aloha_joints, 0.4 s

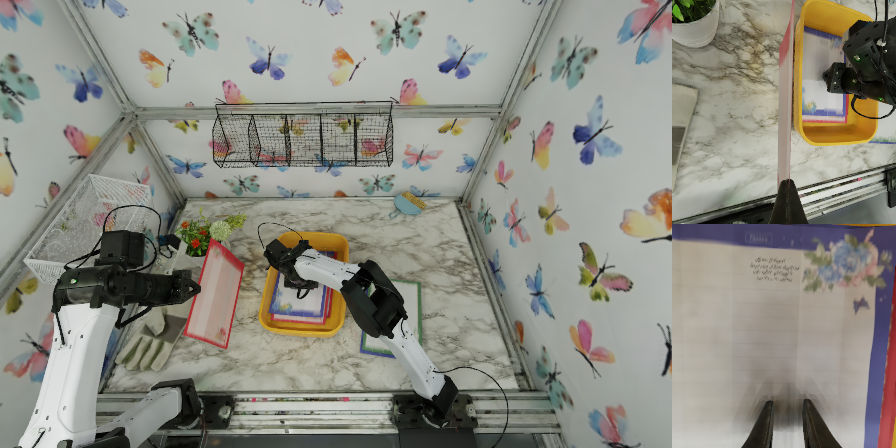R joints 50 135 108 -53 18 50, 358 35 30, 34 -7 -94, -5 -100 5, 24. L joints 6 61 74 -79 23 0, 209 263 270, 42 -33 -85, -6 -94 34, 1. Camera -120 -65 901, 63 0 -77, -1 -100 -1
[0.108, 1.067, 1.300, -1.387, 0.393, 0.004, 0.01, 0.869, 2.359, 1.886, -0.920, 0.319, 0.866, 0.25]

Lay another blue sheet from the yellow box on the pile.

[0.108, 1.067, 1.300, -1.387, 0.393, 0.004, 0.00, 0.873, 2.376, 1.886, -0.917, 0.353, 0.883, 0.26]
